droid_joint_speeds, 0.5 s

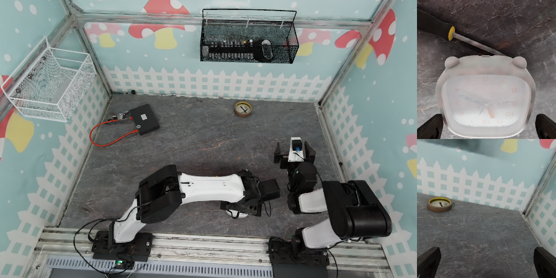R joints 5 87 10 74 8 -12, 360 -300 152, 100 -7 -7, -5 -97 23, 94. L joints -75 123 96 -59 -8 -65, 141 -101 56, 15 -3 -99, -15 -99 1, 94. Camera -130 19 875, 57 1 -82, 5 -100 2

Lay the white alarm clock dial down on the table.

[0.00, 0.00, 0.00, 0.00, 0.00, 0.00, 0.00, 0.04, 0.04, -0.01, 0.05, 0.00, 0.04, 0.00]
